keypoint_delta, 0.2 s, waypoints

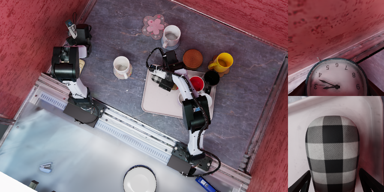R 124 1269 335, -11 99 5, 42 0 91, 86. L -376 1258 595, -46 62 64, 81 -1 59, 80. Camera 1299, 0 98 19, 100 0 0

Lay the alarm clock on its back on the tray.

R501468496497499497501499506 L501485499495500497506500505
